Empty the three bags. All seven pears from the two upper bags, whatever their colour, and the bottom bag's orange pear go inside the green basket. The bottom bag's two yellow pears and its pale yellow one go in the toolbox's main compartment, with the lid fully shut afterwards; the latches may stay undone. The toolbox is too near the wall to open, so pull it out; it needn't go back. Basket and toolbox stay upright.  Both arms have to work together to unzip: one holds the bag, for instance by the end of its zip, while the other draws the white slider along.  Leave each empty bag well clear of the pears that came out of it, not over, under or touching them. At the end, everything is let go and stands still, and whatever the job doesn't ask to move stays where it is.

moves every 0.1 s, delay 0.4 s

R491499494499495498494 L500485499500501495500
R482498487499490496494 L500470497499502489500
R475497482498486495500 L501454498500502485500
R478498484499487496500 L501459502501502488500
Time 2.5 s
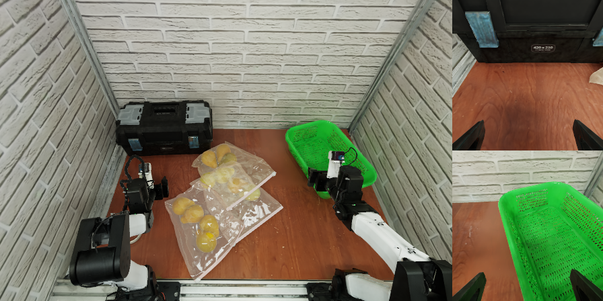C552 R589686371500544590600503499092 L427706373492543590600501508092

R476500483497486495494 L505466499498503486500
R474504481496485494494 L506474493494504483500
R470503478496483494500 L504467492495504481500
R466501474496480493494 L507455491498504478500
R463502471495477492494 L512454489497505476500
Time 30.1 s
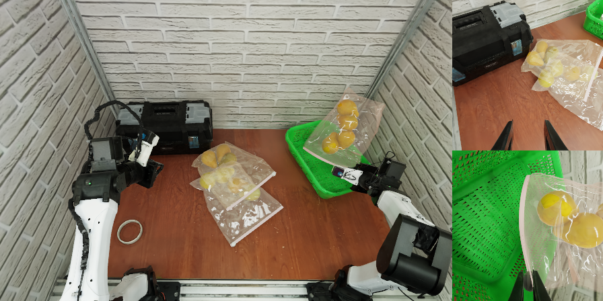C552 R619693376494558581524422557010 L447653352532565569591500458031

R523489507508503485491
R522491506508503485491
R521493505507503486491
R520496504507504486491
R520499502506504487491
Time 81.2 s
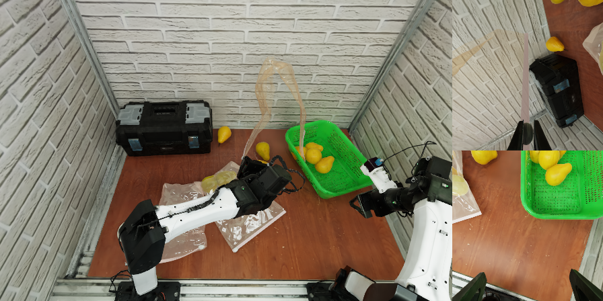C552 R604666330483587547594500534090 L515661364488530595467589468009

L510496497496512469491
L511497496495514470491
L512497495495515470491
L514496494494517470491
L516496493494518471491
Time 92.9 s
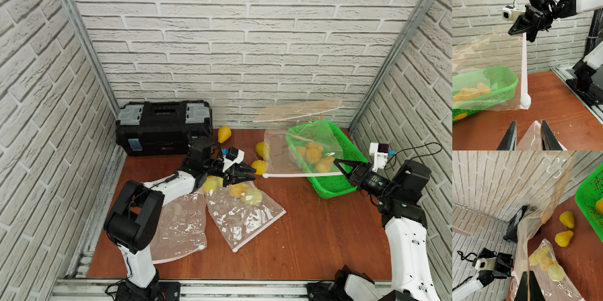C552 R584651355439518577549585518002 L523669353598506483483505402024

L495502523496484503500
L493504532495477504505
L492504536494473504505
L492503538493472504506
L491502540494471504500
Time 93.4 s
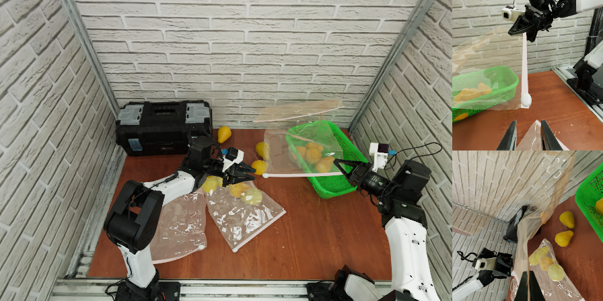C552 R584651355439518577549585518002 L523669354599507485485506401024

L490502541494470504505
L489502541493470504500
L488503541493469504505
L488503541492469504500
L489502541493469504505
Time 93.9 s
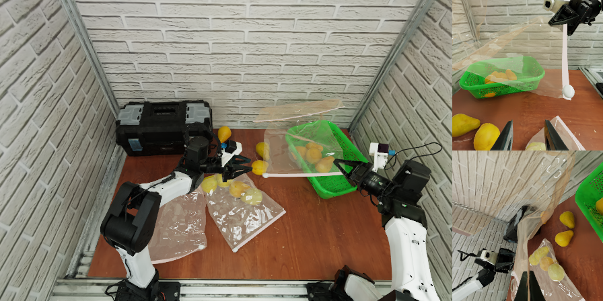C552 R584651355439518577549585518002 L520671366598513513513500401032

L489499541494469503500
L491497541495470503500
L491500540495470503500
L491506541494470503507
L490515541493469503507
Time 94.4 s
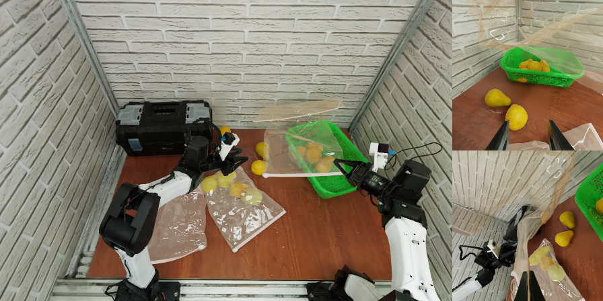C552 R584651355439518577549585518002 L515674380587522544547494412040

L489523541491469504511
L489525539491469504508
L488524539492469504511
L488522538493468504507
L488525536493468504511
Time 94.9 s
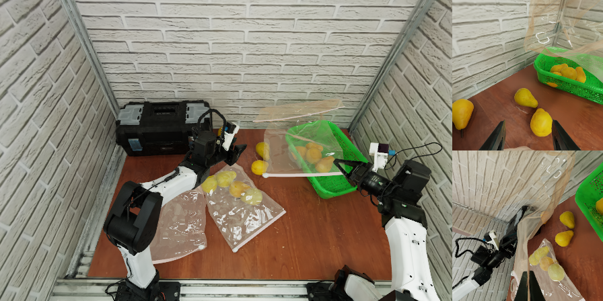C552 R584651355439518577549585518002 L513673393567527569572494431049

L488527535493468504508
L487529533493468504511
L486530532494468504507
L484533533494469504508
L484534532494471504505
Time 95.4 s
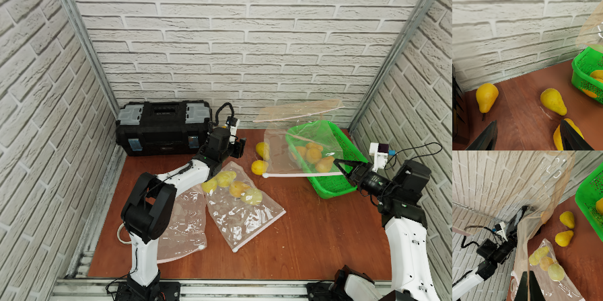C552 R584651355439518577549585518002 L511680406540537584591494460066

L485530524495477504500
L486529518496481503500
L487527514497485503500
L490524515498487502500
L493523513498489502500
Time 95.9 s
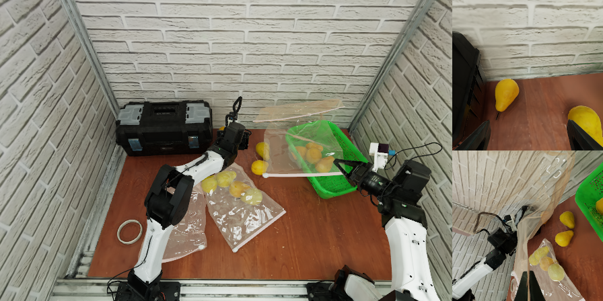C552 R584651355439518577549585518002 L508688420510544589600497491079

L494521511498490502500
L494518509499491501500
L493517508499492501500
L492517508499492501500
L492517509499492501500
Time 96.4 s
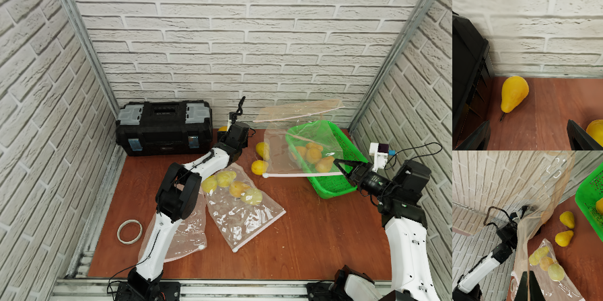C552 R584651355439518577549585518002 L506695425498547588600499503079

L492518509499492502500
L492517507499493502500
L493515504500494501500
L494513502500495501500
L494511502500495501500
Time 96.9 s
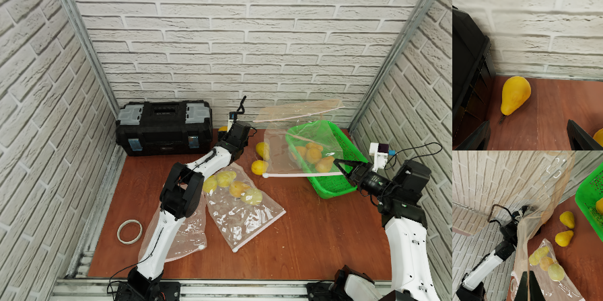C552 R584651355439518577549585518002 L506697428494548588600500507079

L494511502500495501500
L494511502500495501500
L495511502500496501500
L497507502500497500500
L499502502
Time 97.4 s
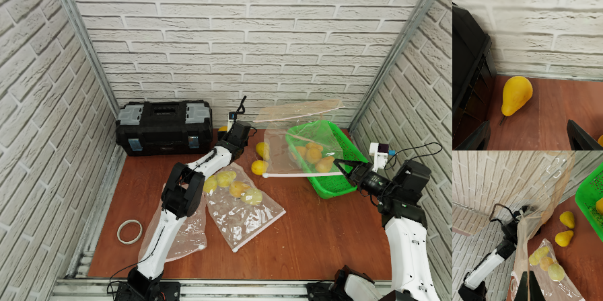C552 R584651355439518577549585518002 L505698428492548587600500508079

L500496502
L500495501
L500498500
L500499500
hold
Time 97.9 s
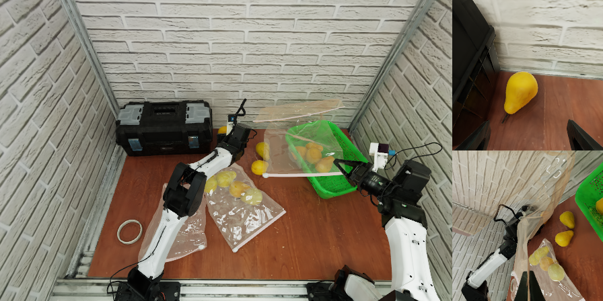C552 R584651355439518577549585518002 L504702429488549587599501513079

L497509509501501500500
L493519518502501501500
L491528526503502501500
L491535528503503501500
L495533525502504501500
L500525522503505500500
